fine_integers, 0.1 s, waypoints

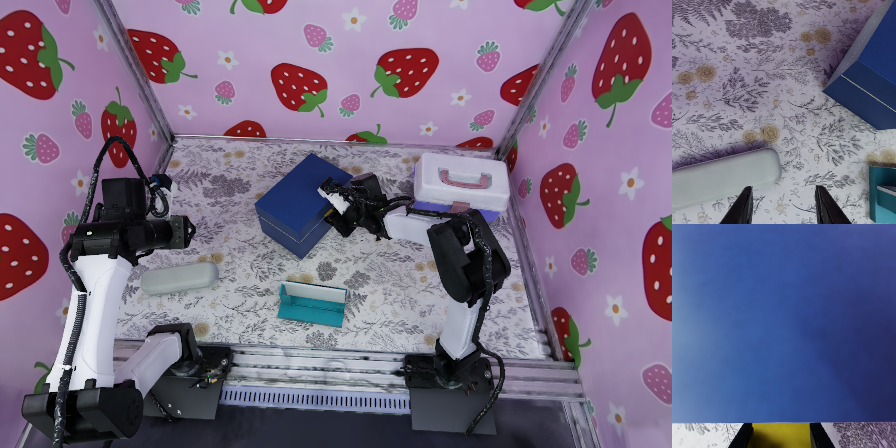R 379 -16 94, 43 62 -66, 82 -57 0, 30. L 227 304 233, 60 -11 -80, -1 -99 12, 38. Camera -194 -42 911, 56 1 -83, 4 -100 1
37855,-1587,9380,-22696,-11870,-10281,3003,22713,30436,23288,28683,387,9482,3752

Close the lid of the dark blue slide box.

37168,-2082,7938,-23124,-11865,-9644,2660,22717,30451,23311,28730,436,9426,3820
